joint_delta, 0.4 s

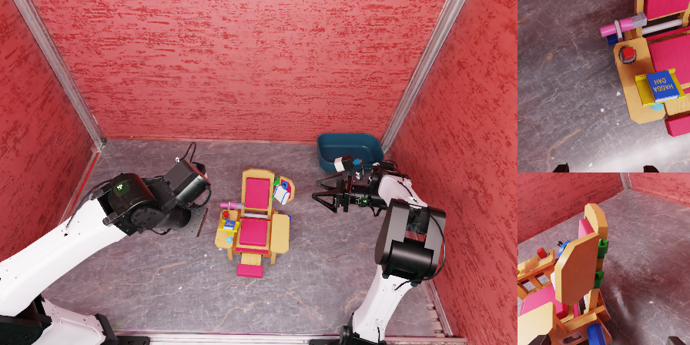R joints -16 112 80 -55 -79 -67, 393 -242 172, 28 94 -20, 88 -33 -34, 65. L joints -50 84 94 -76 -15 -28, 238 88 264, 46 -14 -88, -32 -95 -2, 41. Camera -117 -55 872, 63 -1 -78, 1 -100 2

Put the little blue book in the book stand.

R500500500500500500501 L504484491501519510501
